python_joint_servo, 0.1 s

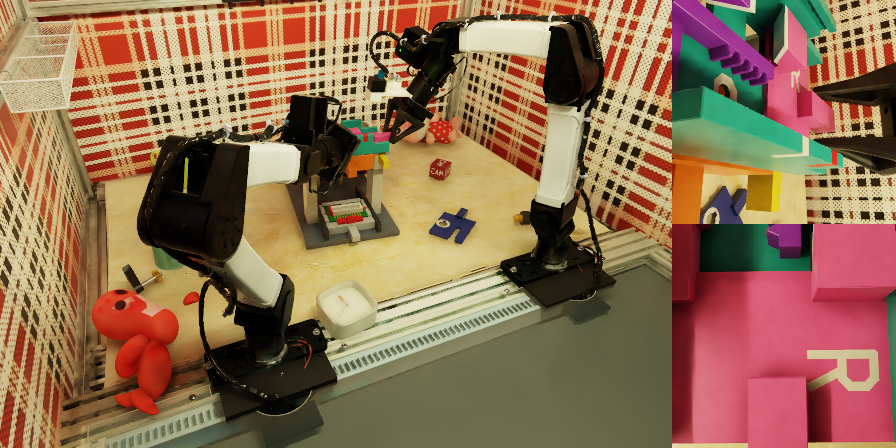R joints 22 97 91 -66 -28 -56, 318 -90 212, 8 55 -83, 99 -14 0, 34. L joints -42 59 35 5 9 -67, 250 43 232, 58 -75 -32, -8 -44 89, 39. Camera -517 394 640, 75 -32 -58, -39 -92 0
right.servo_j([0.380, 1.689, 1.596, -1.151, -0.497, -0.975])
right.gripper.move(0.034)
left.servo_j([-0.733, 1.036, 0.618, 0.096, 0.150, -1.176])
left.gripper.move(0.039)

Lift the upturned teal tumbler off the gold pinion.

right.servo_j([0.355, 1.681, 1.643, -1.212, -0.512, -1.009])
left.servo_j([-0.594, 0.973, 0.670, -0.124, 0.261, -1.071])
left.gripper.move(0.040)
